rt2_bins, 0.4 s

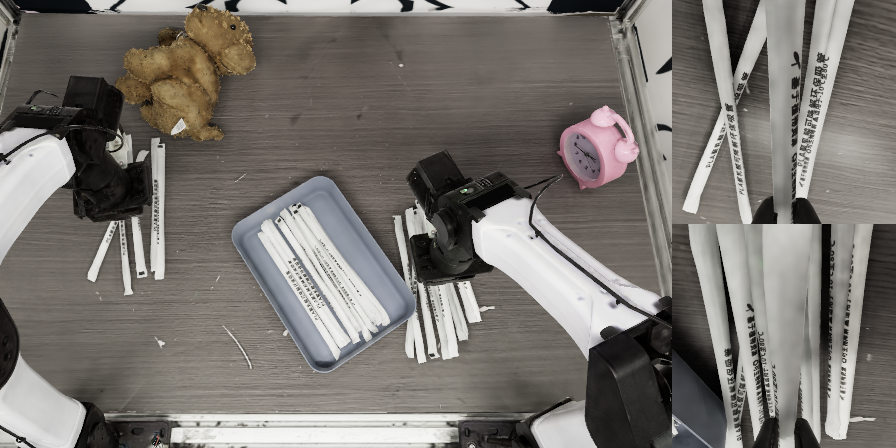R 243 -185 56, -5 -1 -100, 14 -99 1, 8. L 335 278 67, -2 0 -100, 21 -98 0, 7. Camera 52 -29 843, 32 0 -95, 0 -100 0

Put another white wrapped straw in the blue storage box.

0 128 126 131 128 128 128 241 128 128 128 128 128 128 237
